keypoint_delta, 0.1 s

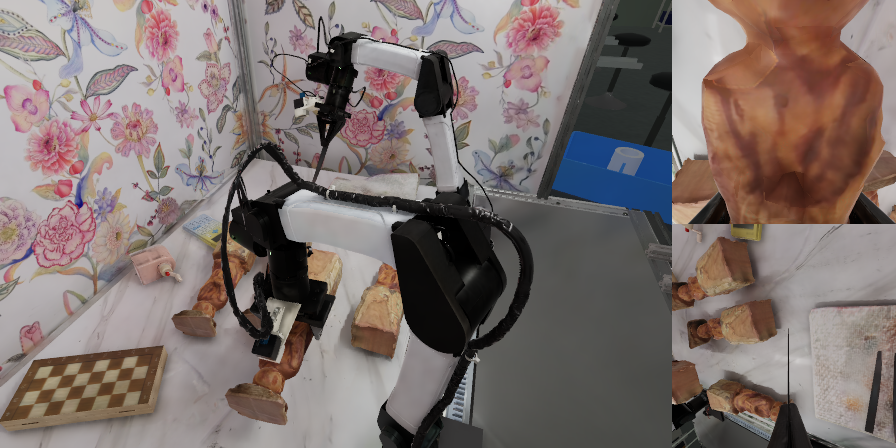R -35 438 962, -29 88 -38, 39 47 79, 2. L -76 535 432, 0 100 -1, -96 1 27, 77. Camera 675, -1 59 80, 100 1 0

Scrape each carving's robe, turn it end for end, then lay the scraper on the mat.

R500500500502502503498498496 L500501501540501489461501510
